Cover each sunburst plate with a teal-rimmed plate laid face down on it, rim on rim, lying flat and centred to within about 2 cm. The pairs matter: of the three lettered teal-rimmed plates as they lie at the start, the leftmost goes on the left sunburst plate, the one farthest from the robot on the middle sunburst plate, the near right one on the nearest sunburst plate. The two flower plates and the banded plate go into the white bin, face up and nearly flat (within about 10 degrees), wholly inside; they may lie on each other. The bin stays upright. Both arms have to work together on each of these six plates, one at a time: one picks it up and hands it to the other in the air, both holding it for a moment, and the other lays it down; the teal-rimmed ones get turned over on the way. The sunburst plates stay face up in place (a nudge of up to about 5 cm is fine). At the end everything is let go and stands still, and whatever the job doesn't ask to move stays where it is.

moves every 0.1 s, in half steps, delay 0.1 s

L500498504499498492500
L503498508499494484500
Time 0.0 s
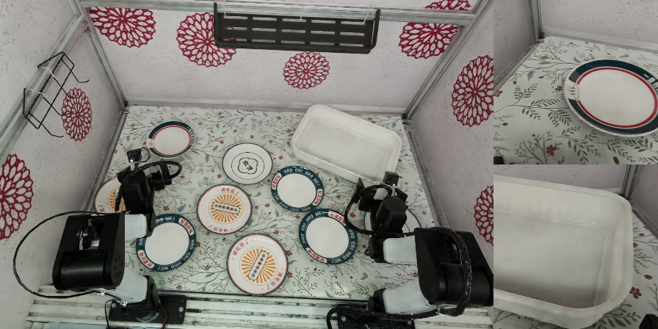C555 R605698372523526594597500476094 L426696387483530594598495519094

L505498514496492470491
L507494522495488460491
L510494525495488452489
L514500523492488446493
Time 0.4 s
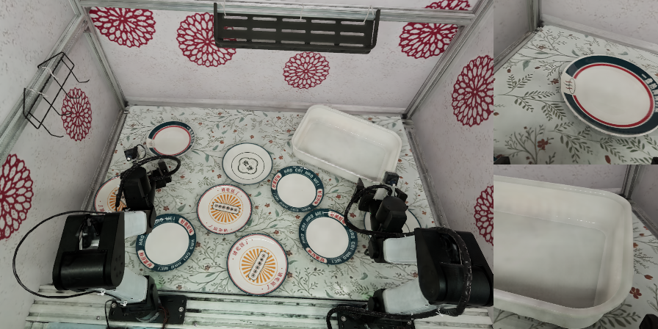C555 R605698372523526594597500476094 L427697389484535592595480524084

L511510519488486445490
L509516517486484443493
L509516517486484441490
L507520518484484441493
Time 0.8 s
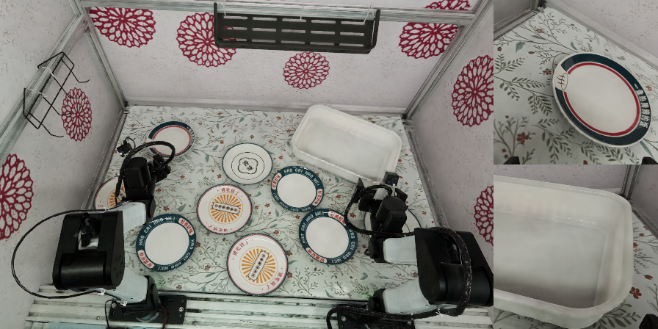C555 R605698372523526594597500476094 L428697392487543589585458533071

L509518517484484441489
L507516518486484443493
L505514516486482443490
L507514516486482443493
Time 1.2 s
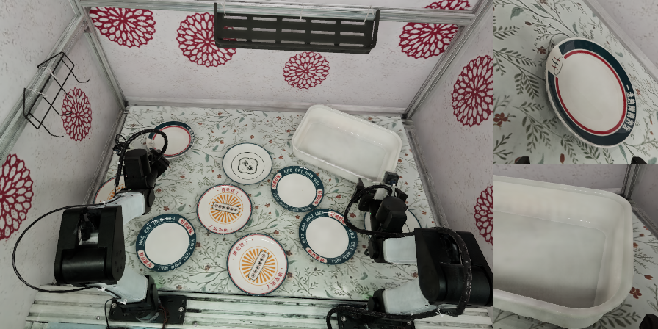C555 R605698372523526594597500476094 L430699395492551585568440542059

L509514517488482441489
L509514517488484441493
L507516516488484441490
L507514516488484443493
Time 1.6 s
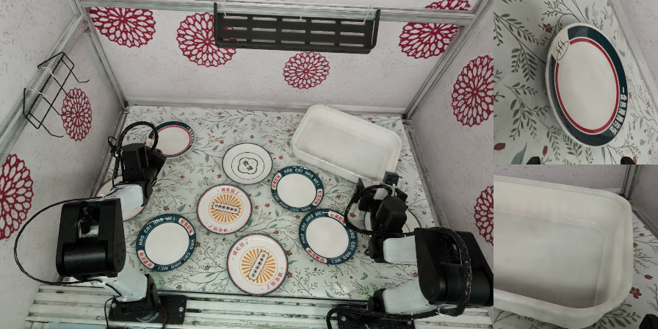C555 R605698372523526594597500476094 L431701397499557582546427551046

L507506514491488458500
L509506513493490460493
L507506514493490460493
L505506514494490464500
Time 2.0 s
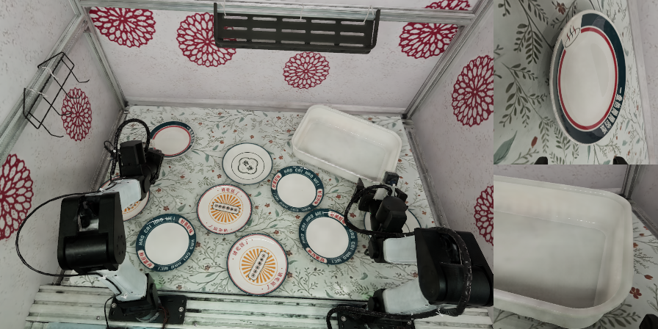C555 R605698372523526594597500476094 L432703399506560580527422557036

L503506514494490466495
L505504514496490466495
L503502512498492474500
L501500510499496482500
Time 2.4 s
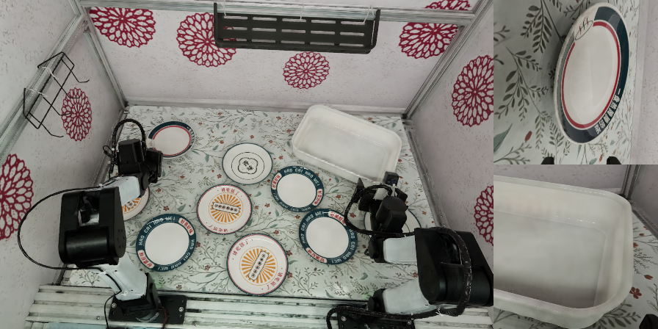C555 R605698372523526594597500476094 L433705400511561578512421560032

L501494508501498490500
L499492510
L499492510
L497492510
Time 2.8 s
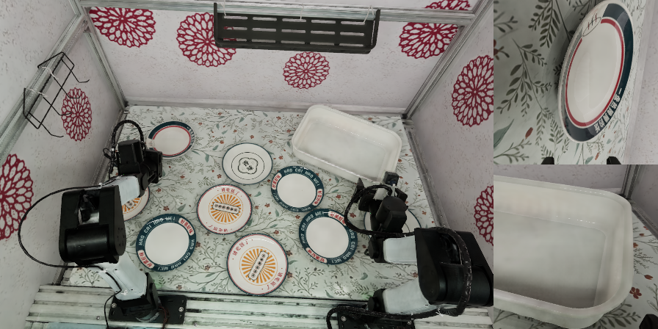C555 R605698372523526594597500476094 L433705400512561578509421561032

L497492508
L498494506
hold
hold
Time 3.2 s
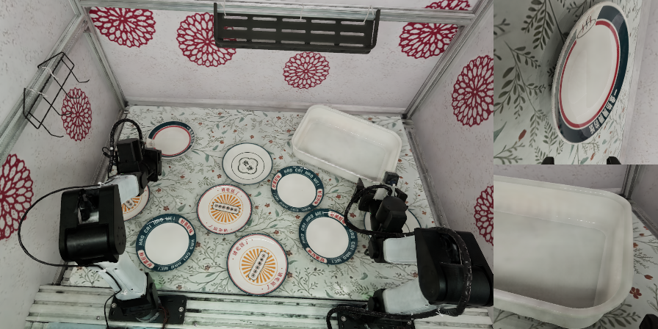C555 R605698372523526594597500476094 L433704401513560579508420560032

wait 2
L499512516502500502500
L500524532506500504500
L501540538506500504500
L502544536506498506500
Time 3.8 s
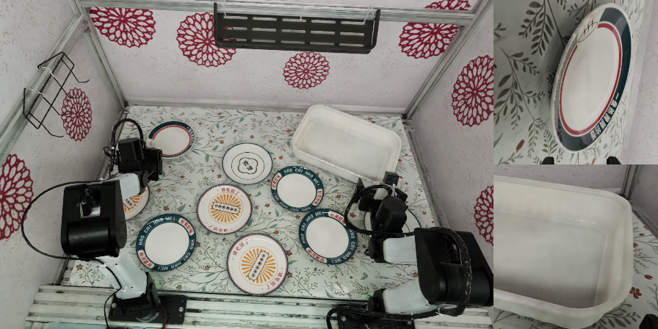C555 R605698372523526594597500476094 L433709404513561578508421560032

L502532532506498506500
L504520530508498505500
L502512526508498503500
L499512520506496504500
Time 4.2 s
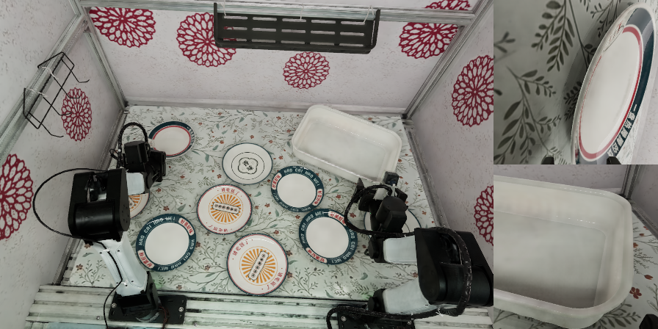C555 R605698372523526594597500476094 L433715407513560579509420559032

L499514518504496504500
L501514518504498504500
L503516520500498504500
L505518522498498502500
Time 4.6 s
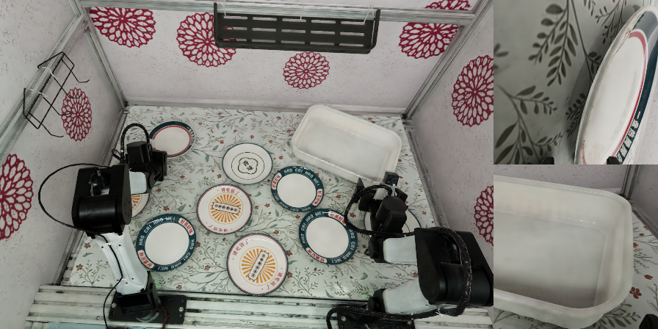C555 R605698372523526594597500476094 L433717410512559580509419558032

L507516520
L507518516494498502500
L505518510492498503500
L505518508492498503500
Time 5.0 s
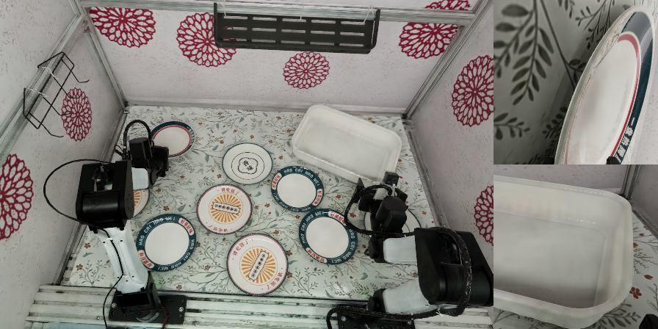C555 R605698372523526594597500476094 L434717415513558581509418557032

L504518502492498503500
L504518498492498503500
L504518496492498503468
L504518496492498503468
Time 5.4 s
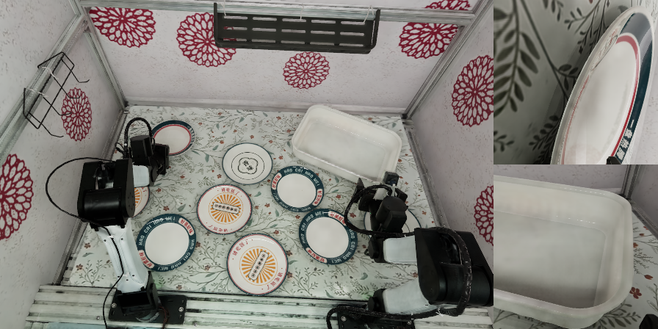C555 R605698372523526594597500476094 L434718416512559580509419558013

L504498500496498502487
L504494494494498502500
L501482484492498501500
L500468476492500501500
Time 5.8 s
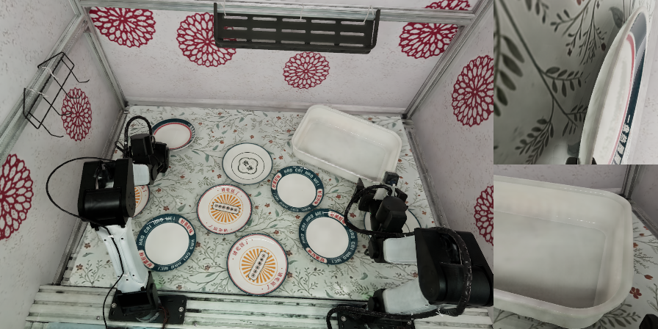C555 R605698372523526594597500476094 L434716418512558581509418557005

L498442468492500501496
L498418466494500498496
L498424476
L499438488
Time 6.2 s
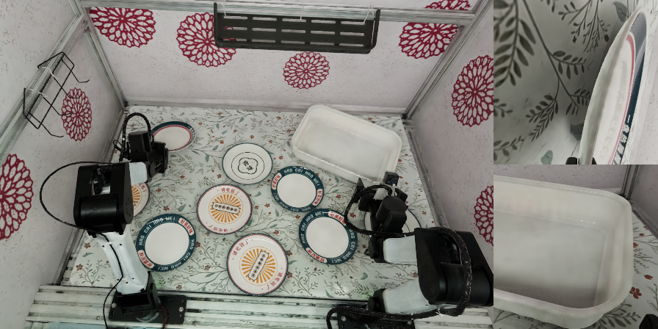C555 R605698372523526594597500476094 L435711413513563577508422563005

L498458498506500502496
L498468502506500502496
L496464506510500501496
L497460508512500501496
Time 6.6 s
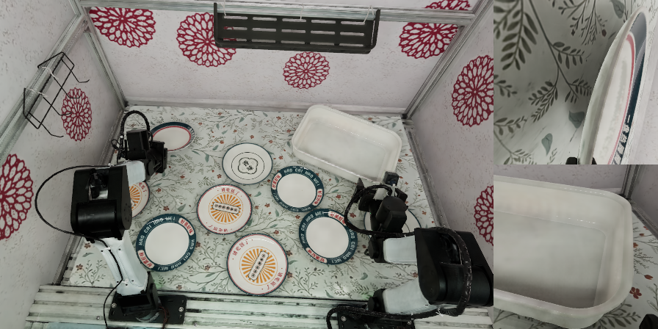C555 R605698372523526594597500476094 L435711411513565575508424564005

L497460508512500501496
L499464508510500501496
L500474506508500501496
L500488506
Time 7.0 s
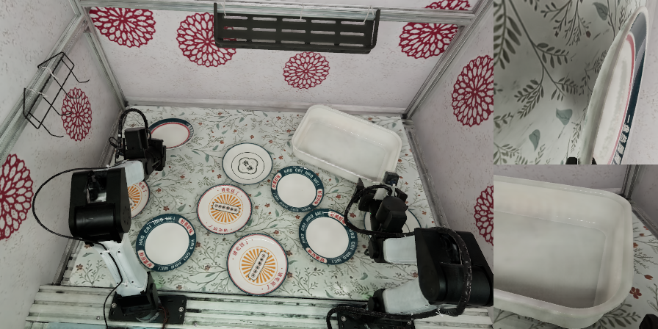C555 R605698372523526594597500476094 L434706412512562578508421561005

L500496504
hold
hold
hold
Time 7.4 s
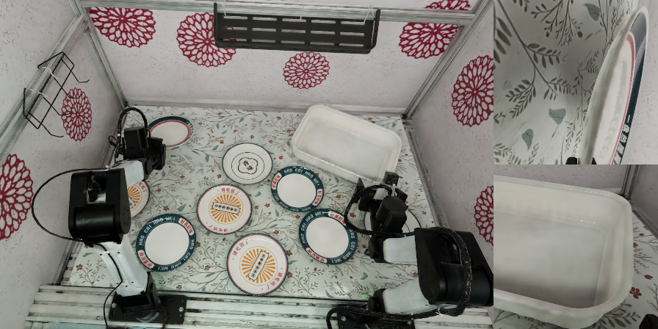C555 R605698372523526594597500476094 L434705412512561578508421560005

hold
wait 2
R488488497498496506500 L504490498500510500496
R476474494495492514500 L508476495502518502496
R457454483488488525495 L527458484504532500496
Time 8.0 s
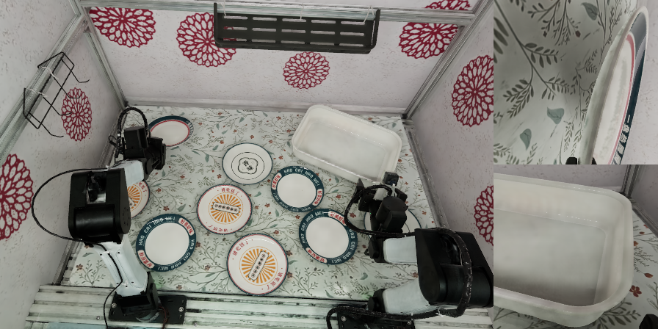C555 R604698371522527594597501477094 L435705413514560578510420560005

R440442476482482535495 L544444475504542498496
R434458474474482538493 L568454461502546498496
R436490470464482536495 L583474452500546496496
R440516466458484535500 L592498444494544496496
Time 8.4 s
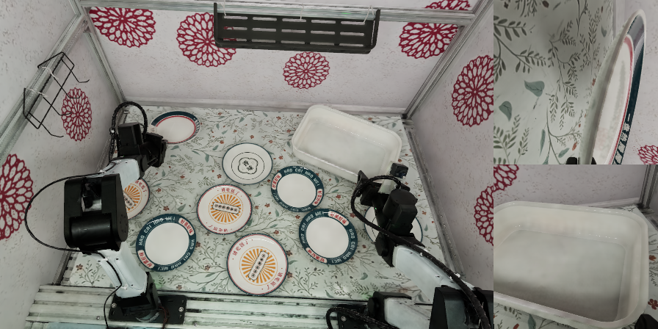C555 R597683369510529595598515485086 L440695410528556578519417553004

R456524471464488527500 L573518449490534497497
R454506473470488526500 L577522447492534497497
R448488477474488528500 L579516447496532496497
R441472480476486530500 L585508446498534496497
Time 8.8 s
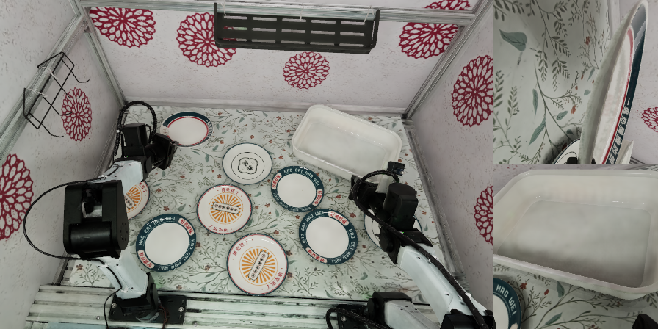C555 R590685366500546589596525487085 L451696404540556572526417550004

R437466480478486532493 L595502448502536496497
R437474480474486534493 L595500448504534496497
R437482480472486534500 L591506448502532496497
R437482482472486534500 L589508448502530496497
